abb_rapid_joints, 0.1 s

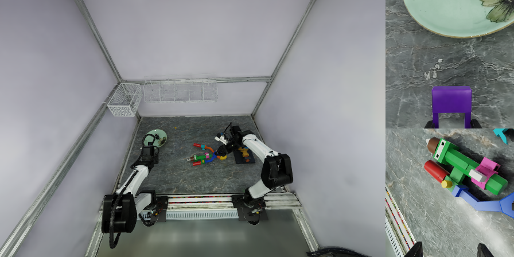R joints 11 93 68 -62 -43 -21, 270 -135 134, -6 68 -73, 52 -60 -60, 45. L joints 0 63 30 -19 -16 -1, 279 344 73, 57 25 -78, 16 -97 -20, 27. Camera -108 38 889, 62 0 -78, -2 -100 -1
T_ROB_R: MoveAbsJ [10.7,92.6,68.2,-61.9,-42.5,-21.3], vmax, fine, tool0;
T_ROB_R: g_MoveTo 44.9;
T_ROB_L: MoveAbsJ [-0.2,63.3,29.7,-19.3,-15.5,-0.8], vmax, fine, tool0;
T_ROB_L: g_MoveTo 26.9;

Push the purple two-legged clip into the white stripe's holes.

T_ROB_R: MoveAbsJ [10.2,95.9,73.3,-65.0,-46.9,-9.0], vmax, fine, tool0;
T_ROB_R: g_MoveTo 46.2;
T_ROB_L: MoveAbsJ [-8.2,65.3,30.6,-8.9,-19.9,5.3], vmax, fine, tool0;
T_ROB_L: g_MoveTo 0.0;
